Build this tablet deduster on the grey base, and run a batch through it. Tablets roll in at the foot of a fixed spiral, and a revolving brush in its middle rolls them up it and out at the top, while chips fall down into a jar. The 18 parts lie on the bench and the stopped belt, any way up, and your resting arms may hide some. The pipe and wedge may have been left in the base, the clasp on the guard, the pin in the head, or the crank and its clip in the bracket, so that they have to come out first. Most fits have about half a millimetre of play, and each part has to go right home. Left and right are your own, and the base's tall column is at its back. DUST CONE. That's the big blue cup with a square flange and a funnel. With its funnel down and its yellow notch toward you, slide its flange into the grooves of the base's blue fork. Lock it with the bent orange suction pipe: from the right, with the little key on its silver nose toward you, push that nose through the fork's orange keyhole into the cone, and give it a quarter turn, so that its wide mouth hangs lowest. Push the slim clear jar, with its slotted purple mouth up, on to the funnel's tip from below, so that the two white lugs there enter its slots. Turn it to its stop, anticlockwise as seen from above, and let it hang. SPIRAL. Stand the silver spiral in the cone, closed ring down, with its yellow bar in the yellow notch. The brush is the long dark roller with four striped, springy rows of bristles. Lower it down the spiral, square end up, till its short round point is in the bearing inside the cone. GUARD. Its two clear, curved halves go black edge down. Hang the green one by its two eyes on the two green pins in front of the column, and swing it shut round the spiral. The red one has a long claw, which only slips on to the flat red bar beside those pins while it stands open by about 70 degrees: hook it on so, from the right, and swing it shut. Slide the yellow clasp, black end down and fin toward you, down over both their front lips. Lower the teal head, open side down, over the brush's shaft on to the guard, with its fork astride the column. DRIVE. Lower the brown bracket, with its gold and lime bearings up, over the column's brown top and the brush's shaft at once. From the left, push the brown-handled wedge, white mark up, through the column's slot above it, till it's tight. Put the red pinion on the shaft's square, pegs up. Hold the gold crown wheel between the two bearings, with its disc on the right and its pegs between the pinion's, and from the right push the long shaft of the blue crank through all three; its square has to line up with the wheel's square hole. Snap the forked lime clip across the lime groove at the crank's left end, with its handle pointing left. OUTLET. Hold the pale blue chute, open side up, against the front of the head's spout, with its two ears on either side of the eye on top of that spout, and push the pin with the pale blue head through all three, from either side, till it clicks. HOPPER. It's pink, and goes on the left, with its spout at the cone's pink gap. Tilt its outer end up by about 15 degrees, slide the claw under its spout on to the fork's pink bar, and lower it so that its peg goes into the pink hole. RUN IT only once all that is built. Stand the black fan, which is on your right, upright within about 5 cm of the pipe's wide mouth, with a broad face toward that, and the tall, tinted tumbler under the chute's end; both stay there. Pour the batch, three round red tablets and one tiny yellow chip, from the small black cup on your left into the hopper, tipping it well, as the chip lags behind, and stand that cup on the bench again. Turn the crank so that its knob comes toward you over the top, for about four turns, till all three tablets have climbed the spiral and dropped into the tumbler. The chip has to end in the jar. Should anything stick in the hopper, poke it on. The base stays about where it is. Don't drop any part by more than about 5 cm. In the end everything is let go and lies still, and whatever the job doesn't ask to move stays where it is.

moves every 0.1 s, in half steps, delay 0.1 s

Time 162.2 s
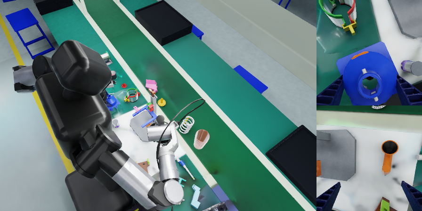C558 R503768363502592539566528431100e504693274 L424778429547588499529483406076e331703417

R506428528530484511500 L533454491469494501490
R509430526531486509500 L532456493469492501490
R509432524529486508500 L530458492467492501490
R507436522529488508500 L532458493467492501490
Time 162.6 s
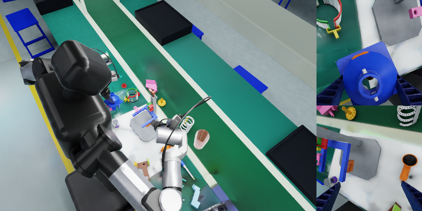C558 R502751370487579560572550451100e501685266 L431768425546585476535457417076e337704430

R510436521531490507500 L530458492467490503490
R506440518532490505500 L530458492467490501490
R507442516530492503500 L530458492467492501490e532518523
R505446513532494503500 L531460490467492503490e534520522
